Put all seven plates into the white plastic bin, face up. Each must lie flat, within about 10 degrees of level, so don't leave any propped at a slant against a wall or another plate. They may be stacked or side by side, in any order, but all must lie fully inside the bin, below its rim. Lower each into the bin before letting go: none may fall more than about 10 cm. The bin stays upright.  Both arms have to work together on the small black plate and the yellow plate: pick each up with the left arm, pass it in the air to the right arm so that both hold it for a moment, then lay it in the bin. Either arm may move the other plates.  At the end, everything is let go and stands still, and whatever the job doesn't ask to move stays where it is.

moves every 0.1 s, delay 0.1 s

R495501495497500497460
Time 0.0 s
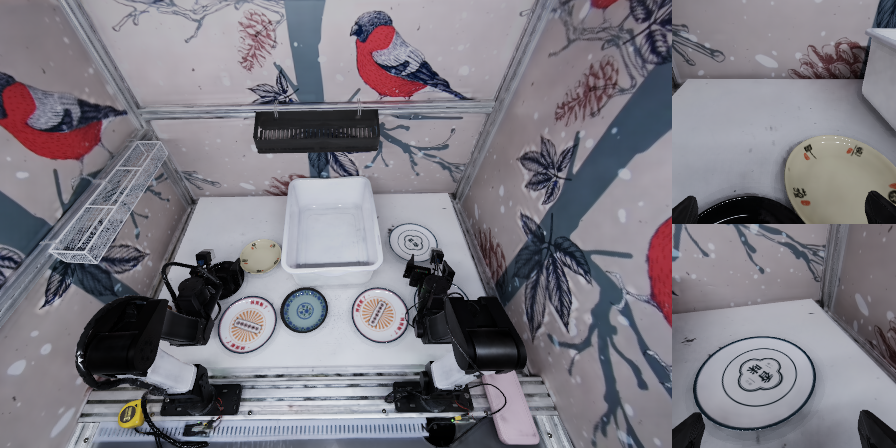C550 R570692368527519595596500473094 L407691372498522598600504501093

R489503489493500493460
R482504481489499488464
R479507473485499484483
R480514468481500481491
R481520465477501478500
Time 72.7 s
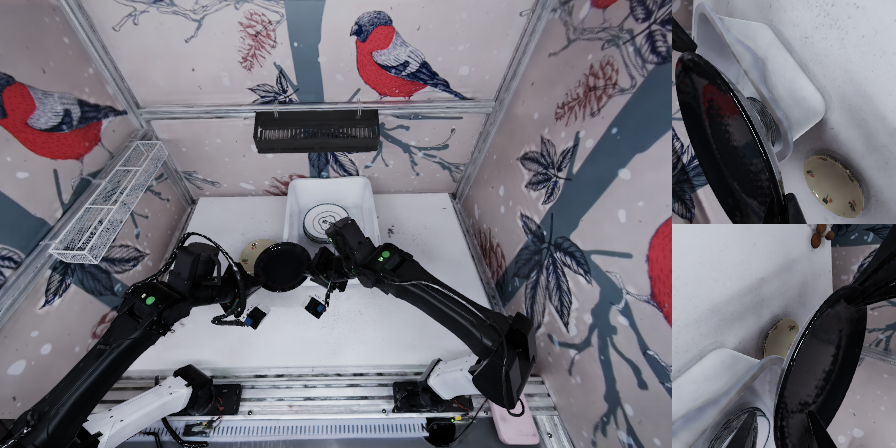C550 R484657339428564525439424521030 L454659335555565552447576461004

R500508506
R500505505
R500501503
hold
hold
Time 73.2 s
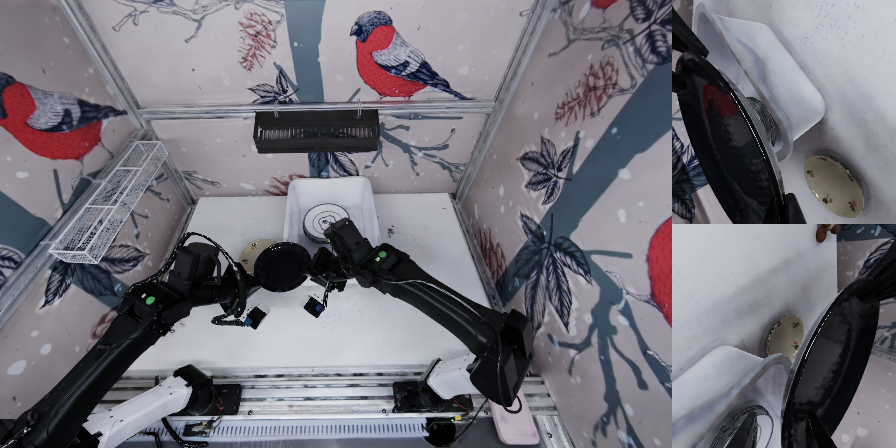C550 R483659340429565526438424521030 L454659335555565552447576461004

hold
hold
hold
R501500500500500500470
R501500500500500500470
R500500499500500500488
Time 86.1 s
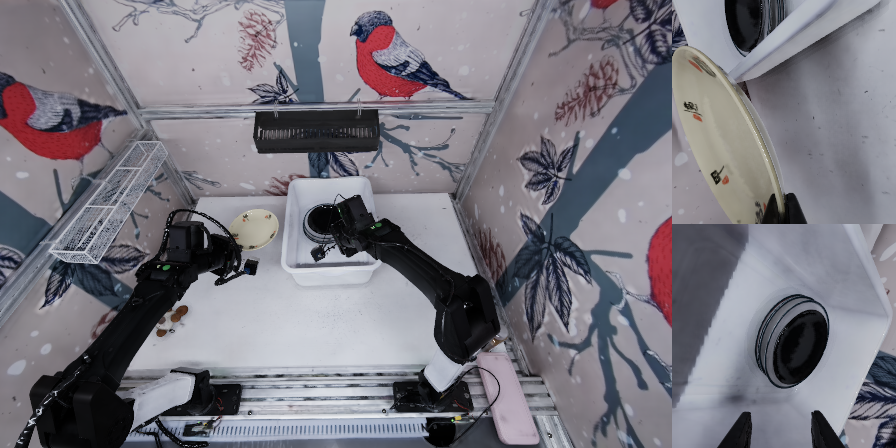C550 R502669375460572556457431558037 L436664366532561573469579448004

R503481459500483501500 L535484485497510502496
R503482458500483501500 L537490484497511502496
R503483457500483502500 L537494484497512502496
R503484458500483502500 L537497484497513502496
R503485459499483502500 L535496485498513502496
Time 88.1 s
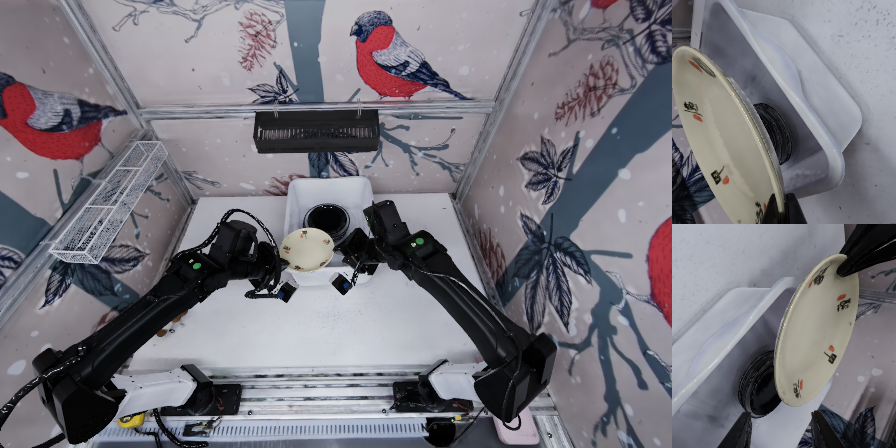C550 R504652350436566539443425533037 L469661349554567551447574459004

R502500491 L503491503503501499496
R502500491 L502492503502501499496
R502500492 L502493503
R502501494 L502496502
R501503497
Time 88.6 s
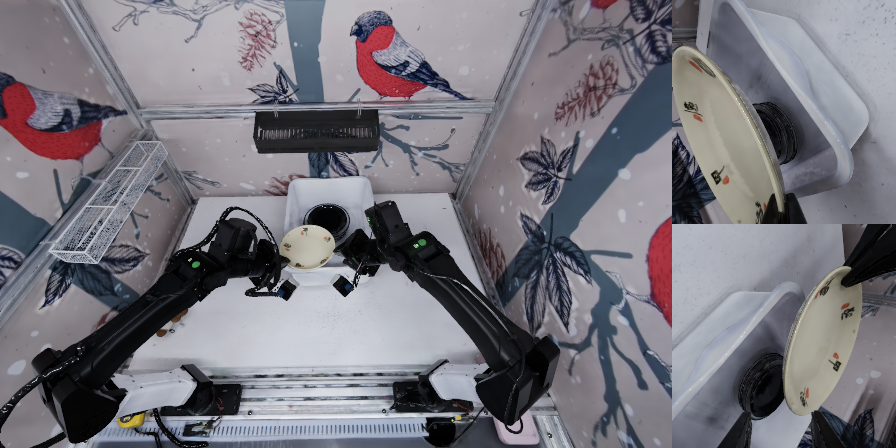C550 R504652348435565538443424532037 L469658350555566552447575461004

R500504499
R500503500
hold
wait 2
R494505504500500500492
R490508507501500500492
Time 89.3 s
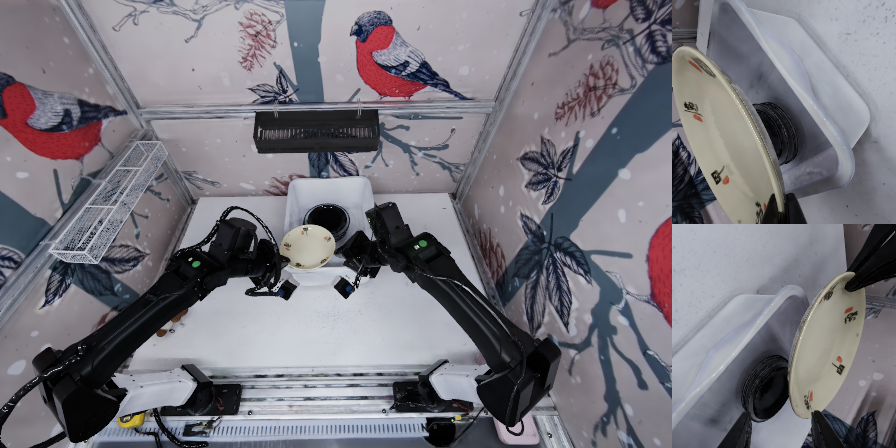C550 R505652348435566537443425533036 L469658350555566552447575461004

R489508508501500500495
R487508511
R487507511
R487507511
R489507510
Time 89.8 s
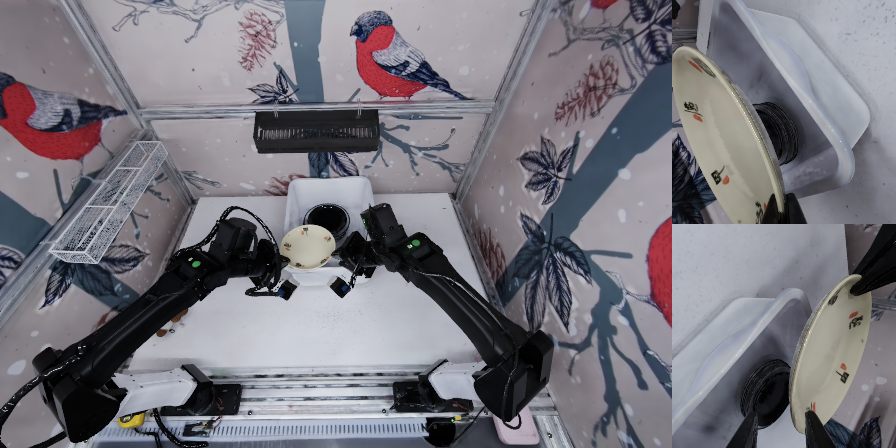C550 R502655349434566535443425533030 L469658350555566552447575461004

R490506510502502499500
R491506511503502498500
R491506511503502498500
R493506511503502498500
R495504509502502499500
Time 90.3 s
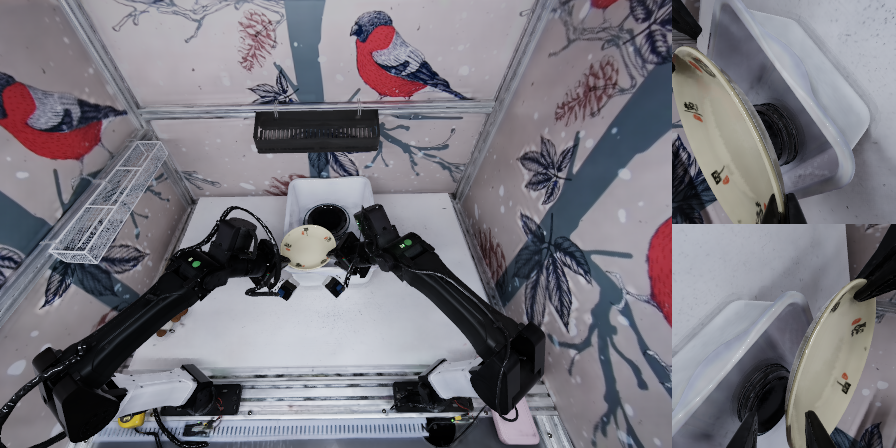C550 R499657351434566535442425533030 L469658350555566552447575461004

R496502508502502499500
R497502507
R497502507
R497502506
R497502505
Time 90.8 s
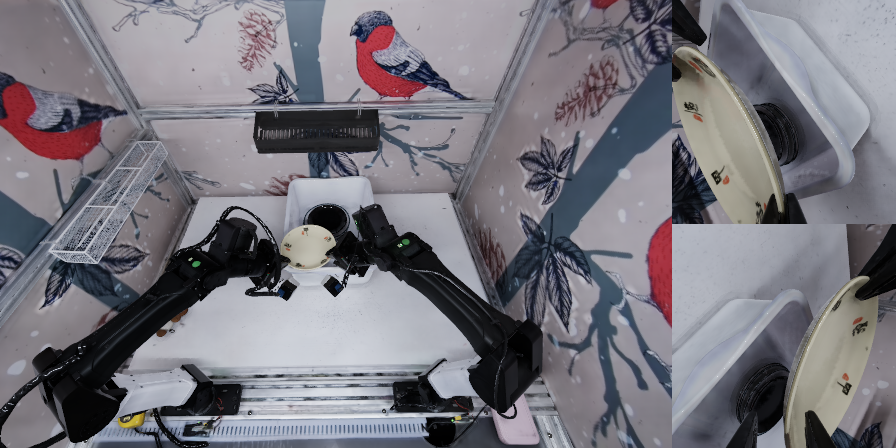C550 R498658352435567536442425533030 L469658350555566552447575461004

R499500504
R500499503
hold
hold
hold
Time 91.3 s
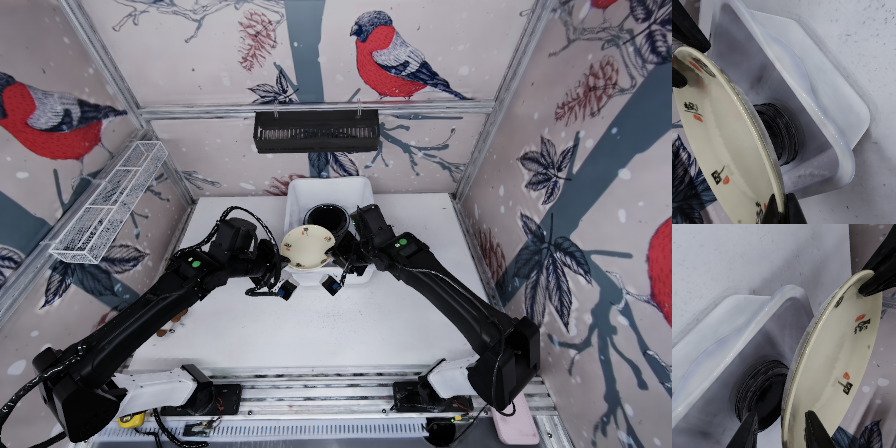C550 R498658352436567538442425533030 L469658350555566552447575461004

hold
R500499500500500500470
R500499500500500500470
R500499500500500500489
hold
hold
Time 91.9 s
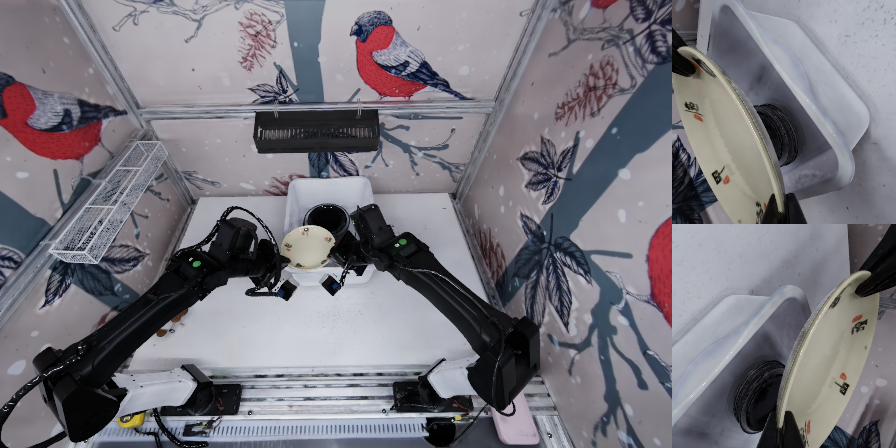C550 R498658352435566538442425532004 L470659350555566551447575461004

hold
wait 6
L499499500501500500534
L499499500501500500534
L499500499500500500524
R498496501 L498503497
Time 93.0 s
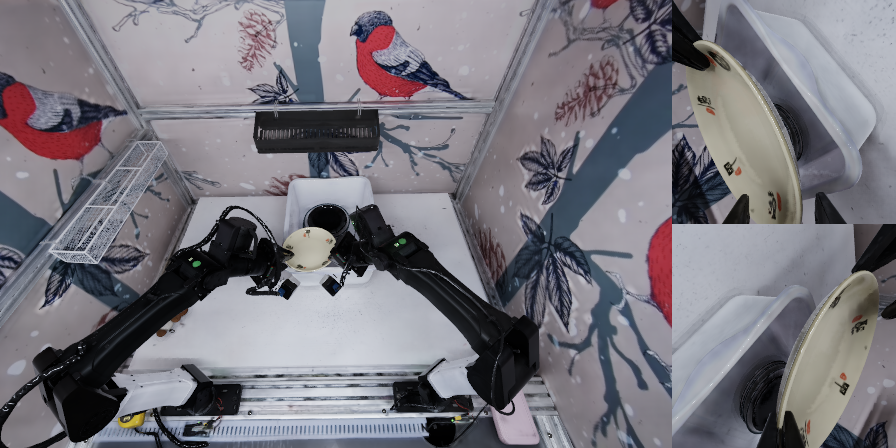C550 R498659352437568537441427534004 L470658350556564552448576462037

R497495501502499502496 L497504497
R498495501502499502496 L497504497
R503492506502499502496 L496502495
R509490511502499502496 L494500493
R512488521502504502496 L491496491
R513490528501508501496 L489494490
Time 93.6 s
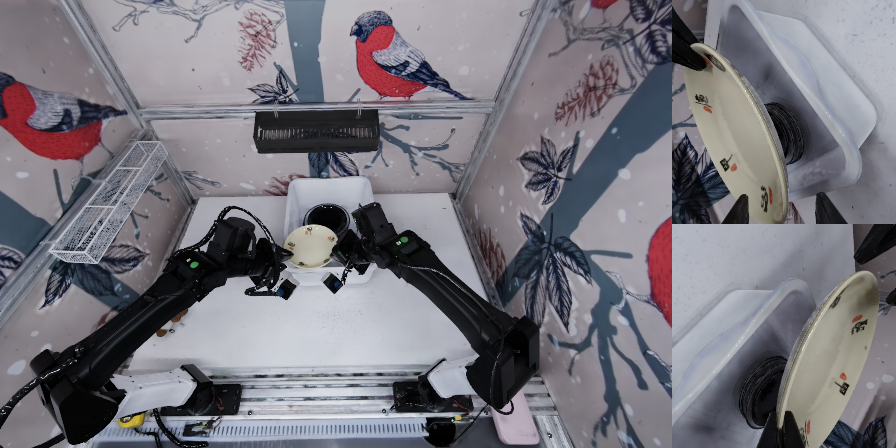C550 R501657356437567540443425535004 L469656349556564553448577462037

R506498532498513499496 L488491488
R501503537496519498496 L488491487
R499507542495523496496 L487493485498502502500
R501509545495524496496 L486495485498502502500
R500509545496525496496 L485499483497502502500
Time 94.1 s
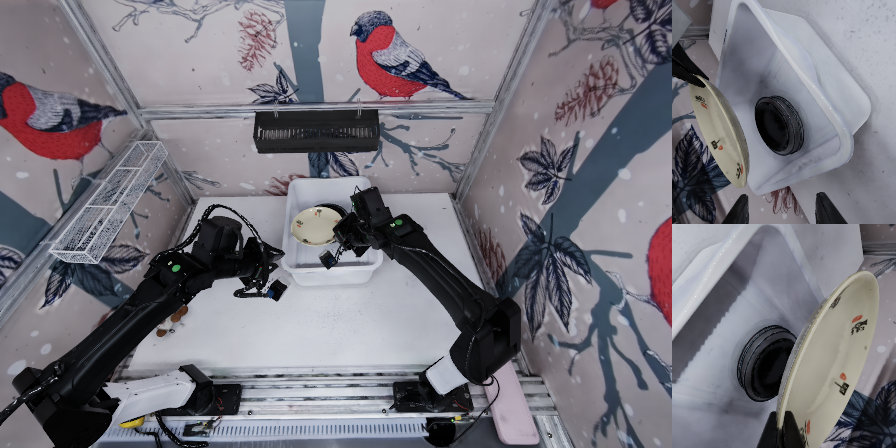C550 R501657371448569550450428548004 L464651346556563554449578463037

R500510543496525496496 L485501483497502502500
R499510543496526496496 L485503483497503502500
R499510542495526497496 L485505483497503502500
R503508528496520498496 L490508486497503502500
R504509524497518498496 L492510486496503503500
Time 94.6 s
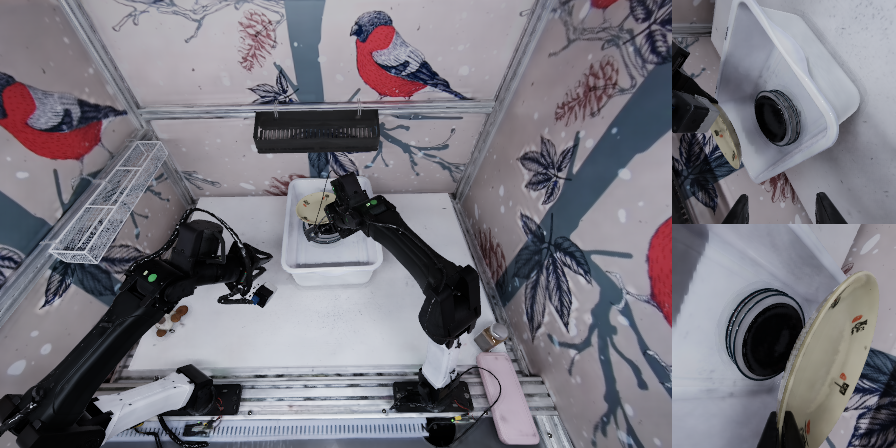C550 R498660388466573559464432564004 L458647341556561556450579464037

R505508520497517497496 L492513487495503503500
R502506524498516498496 L491515488495503503500
R502507517498512498496 L493514490495502503500
R503509511498511498496 L495515490495503503500
R503507509498509498496 L496516491495503503500
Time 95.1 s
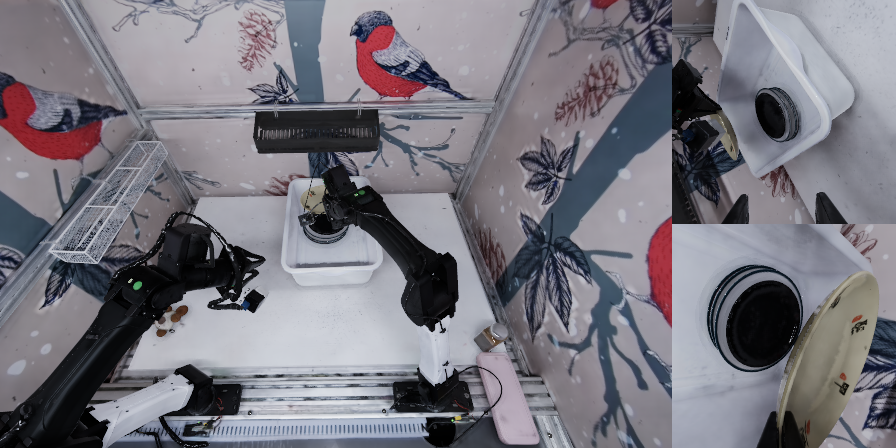C550 R498663395477575562474434571004 L455646339556561556450579464037

R501504511499509498496 L496516492495502503500
R501505510499508498496 L496515491495502503500
R502506508499507498496 L497516492495502503500
R502507507498507498496 L497516493495502503500
R501506507499506498496 L497516493495502502500
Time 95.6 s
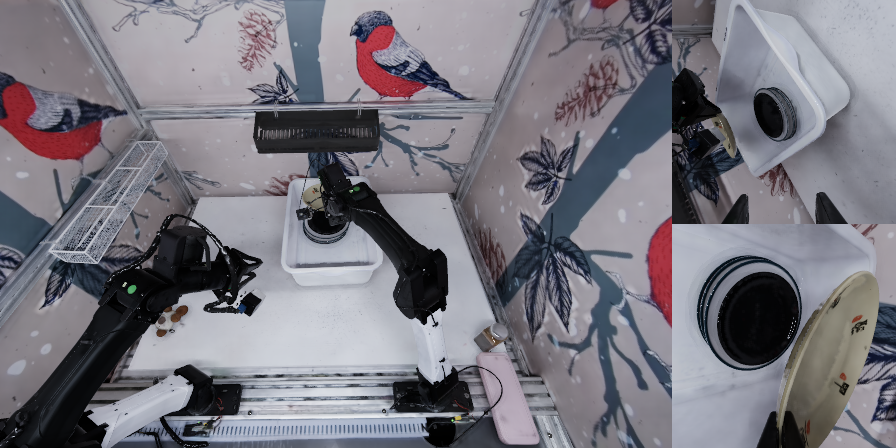C550 R497664400482576563480434573004 L454646337556561556449579464037

R501505508499506498496 L497516493495502502500
R502505504499505497496 L498516494494502502500
R502504501499503497496 L499516495495503503500
R503504499499502497496 L500516496495503503500
R502503498 L500515496495502503500
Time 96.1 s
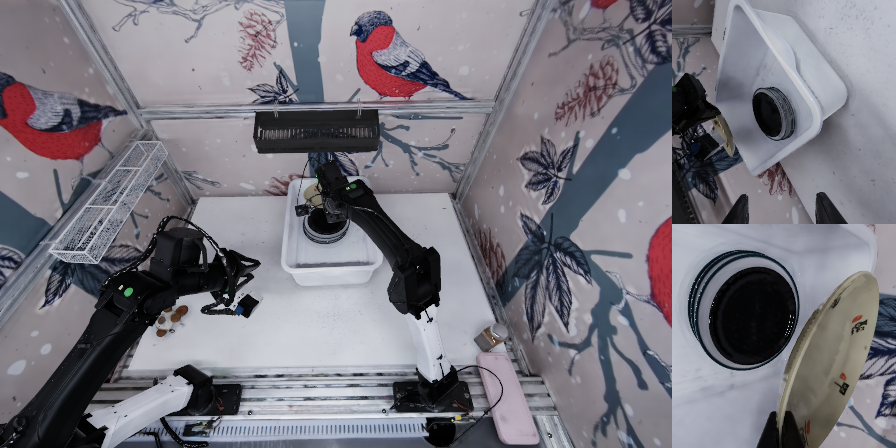C550 R497664402485576563483435574004 L453646336556561556449579464037

R502503499 L500515496495502502500
R501502499 L500514497495502502500
R501502500 L501510498496501502500
R501502500 L501505499
R501502500
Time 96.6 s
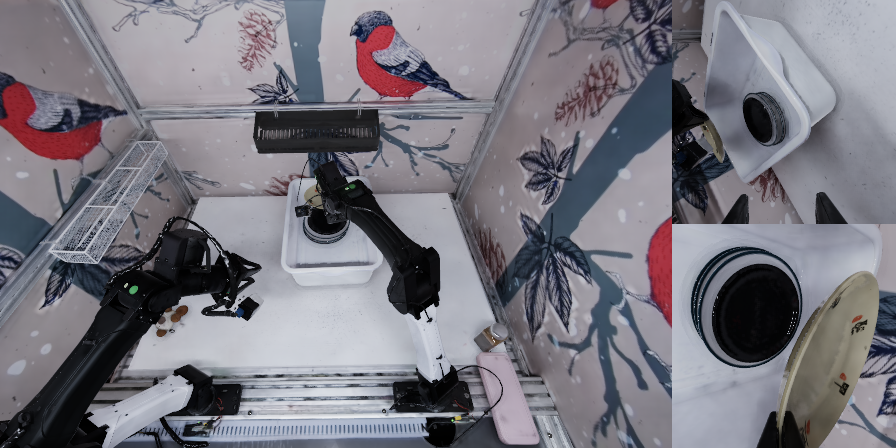C550 R497665401487576563483435574004 L453650336555565552447576461037

hold
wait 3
R499508503
R498515506501500500496
R497527511
R496536515502500501496
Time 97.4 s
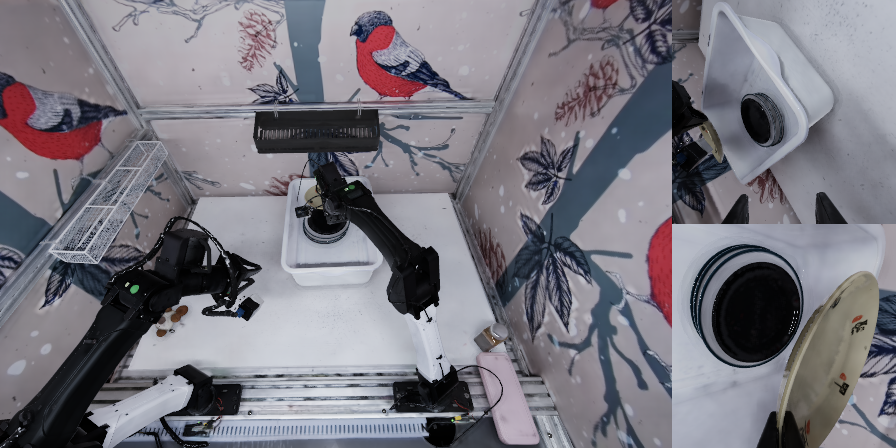C550 R497668402488577563482436575004 L453650335555565552447575461037

R495539517503500502496
R494539519504500502496
R494539518505499502496
R495535517506499503496
R498524514505499502496
